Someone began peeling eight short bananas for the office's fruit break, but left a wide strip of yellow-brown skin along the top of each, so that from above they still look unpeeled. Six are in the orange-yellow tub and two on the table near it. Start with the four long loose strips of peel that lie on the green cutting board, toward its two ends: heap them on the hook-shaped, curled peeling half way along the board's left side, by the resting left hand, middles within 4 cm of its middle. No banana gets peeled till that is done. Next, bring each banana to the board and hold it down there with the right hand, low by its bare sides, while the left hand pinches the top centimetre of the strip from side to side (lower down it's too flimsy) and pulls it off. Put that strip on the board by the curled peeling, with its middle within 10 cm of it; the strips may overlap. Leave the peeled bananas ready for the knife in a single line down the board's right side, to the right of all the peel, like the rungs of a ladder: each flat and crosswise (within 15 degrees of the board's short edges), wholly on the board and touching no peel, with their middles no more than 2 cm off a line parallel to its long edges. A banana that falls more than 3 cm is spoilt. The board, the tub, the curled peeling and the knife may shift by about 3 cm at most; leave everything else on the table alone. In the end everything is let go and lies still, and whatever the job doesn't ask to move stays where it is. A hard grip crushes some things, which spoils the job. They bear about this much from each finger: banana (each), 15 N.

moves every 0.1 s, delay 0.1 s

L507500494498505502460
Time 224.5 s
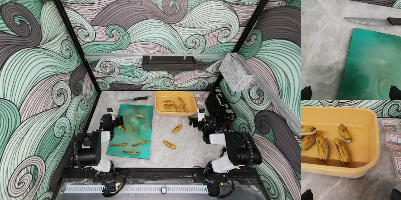C549 R589700384485538591599504514094 L436705382496554584599491511093

L513500487495511505460
L520499480492517507460
L526496476491522509479
L530498473490524509488
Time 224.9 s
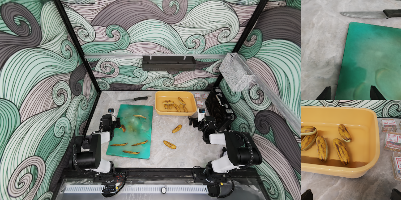C549 R589700384485538591599504514094 L439705378501558581600496501035

L531502471489526510500
L531503470488526510500
L530501471488526510500
L531498472489526510500
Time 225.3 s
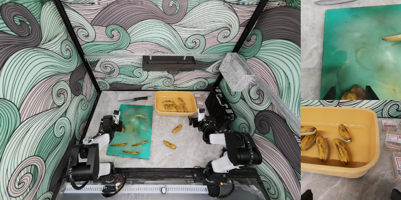C549 R589700384485538591599504514094 L447706369513568572597504478034

L530495474490526510500
L529495473490526509500
L528495472489526509500
L528495471489526509500
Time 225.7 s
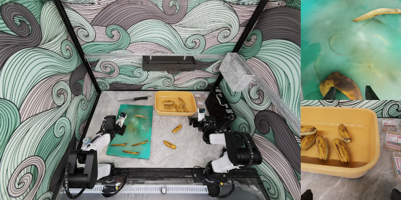C549 R589700384485538591599504514094 L455706362522577560589509455034

L529494470489526509500
L528494469489525509500
L526494469489525509500
L525494469490524509500
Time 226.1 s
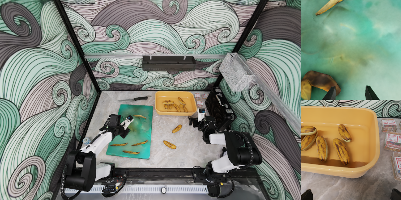C549 R589700384485538591599504514094 L464706355528585545574511433034

L523495469489524509500
L523496468489524510500
L520497469488522511500
L512498476491516508500
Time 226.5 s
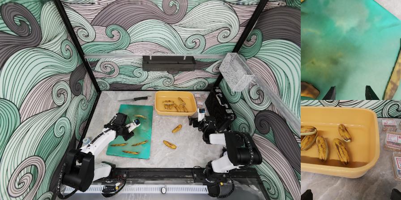C549 R589700384485538591599504514094 L473704347530591529554509416034

L509498479492514508500
L508498481492513507500
L510497482493513507500
L508496485494511506500
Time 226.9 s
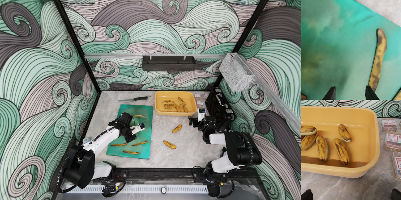C549 R589700384485538591599504514094 L477705342528594519541506409034

L505496487495509505500
L504496489495507505500
L505496489496507504500
L505496489496507504500
